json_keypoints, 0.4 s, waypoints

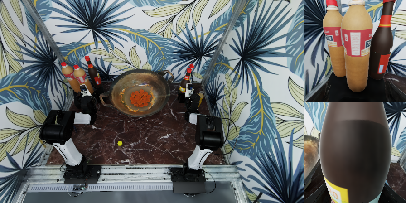R 507 -304 183, 98 13 -14, 13 -99 -2, 66. L 469 369 183, 88 47 -3, 47 -88 0, 86. Camera -128 -67 902, 59 -2 -81, 2 -100 4
{"right": {"points": [389.1, -319.6, 199.6, 501.3, -261.2, 183.5, 512.5, -346.6, 181.8]}, "left": {"points": [363.3, 313.1, 186.4, 494.2, 322.0, 182.8, 444.6, 416.1, 182.9]}}

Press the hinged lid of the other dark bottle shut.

{"right": {"points": [398.3, -314.1, 282.3, 514.5, -277.3, 273.1, 519.8, -322.9, 272.4]}, "left": {"points": [364.1, 312.7, 185.1, 495.0, 320.9, 180.6, 445.8, 415.3, 181.2]}}
